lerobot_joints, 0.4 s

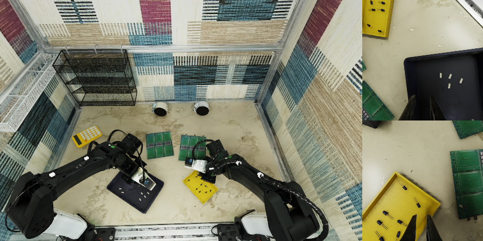R joints 23 75 38 -29 -18 -51, 239 -151 58, 24 44 -87, 96 -26 13, 14. L joints -35 85 58 -51 24 95, 198 87 97, -9 -44 -89, -75 62 -23, 19. Camera -127 -61 884, 63 -1 -77, -3 -100 -1
{"right_j1.pos": 23.5, "right_j2.pos": 74.9, "right_j3.pos": 37.9, "right_j4.pos": -28.5, "right_j5.pos": -17.6, "right_j6.pos": -50.7, "right_grip.pos": 15, "left_j1.pos": -34.9, "left_j2.pos": 84.8, "left_j3.pos": 57.7, "left_j4.pos": -51.5, "left_j5.pos": 23.9, "left_j6.pos": 95.3, "left_grip.pos": 21}

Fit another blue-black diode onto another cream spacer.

{"right_j1.pos": 30.5, "right_j2.pos": 76.7, "right_j3.pos": 43.9, "right_j4.pos": -38.1, "right_j5.pos": -10.2, "right_j6.pos": -65.5, "right_grip.pos": 14, "left_j1.pos": -39.0, "left_j2.pos": 82.4, "left_j3.pos": 54.2, "left_j4.pos": -51.9, "left_j5.pos": 12.8, "left_j6.pos": 95.2, "left_grip.pos": 20}
